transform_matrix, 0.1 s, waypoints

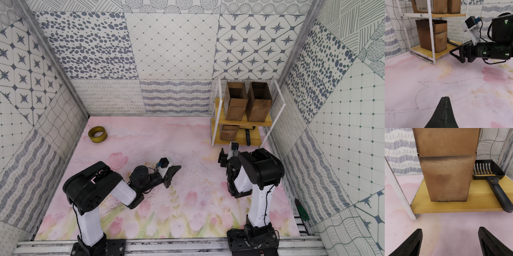R 396 -284 67, 96 -12 -24, -13 -99 -1, 69. L 288 -16 114, 48 -87 -10, -88 -48 0, 0. Camera -133 -28 888, 64 -7 -76, -7 -100 2
right matrix: 0.234 -0.126 0.964 0.396 -0.037 -0.992 -0.121 -0.284 0.972 -0.008 -0.236 0.067; gripper: 0.069
left matrix: 0.046 -0.877 0.479 0.288 -0.089 -0.481 -0.872 -0.016 0.995 -0.003 -0.100 0.114; gripper: 0.000

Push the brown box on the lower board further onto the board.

done
